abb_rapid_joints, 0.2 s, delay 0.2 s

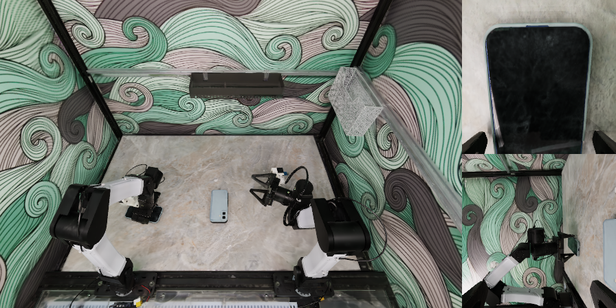R joints 2 94 20 72 -63 91, 308 -141 176, 42 91 -1, -3 0 -100, 92. L joints -10 98 50 -43 -16 -91, 270 303 19, 5 27 -96, 99 -15 1, 92. Camera -137 -51 883, 65 0 -76, 0 -100 0
T_ROB_R: MoveAbsJ [2.4,94.1,20.4,71.7,-63.0,90.6], vmax, fine, tool0;
T_ROB_R: g_MoveTo 91.9;
T_ROB_L: MoveAbsJ [-9.6,98.1,50.5,-42.7,-15.6,-91.4], vmax, fine, tool0;
T_ROB_L: g_MoveTo 92.5;

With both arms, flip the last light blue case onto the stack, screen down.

T_ROB_R: g_MoveTo 93.0;
T_ROB_L: MoveAbsJ [-9.6,98.0,50.5,-42.9,-15.6,-91.4], vmax, fine, tool0;
T_ROB_L: g_MoveTo 89.2;
